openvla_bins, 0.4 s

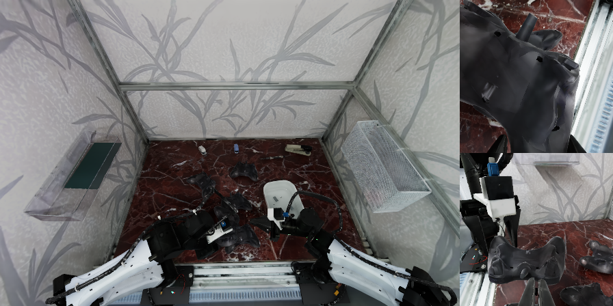R 85 250 682, -99 -9 12, 14 -77 62, 2. L -53 319 685, 49 39 78, 38 71 -59, 51. Camera 912, 0 -62 -79

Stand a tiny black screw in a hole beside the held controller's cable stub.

120 118 124 137 125 139 0 128 128 128 128 128 128 27
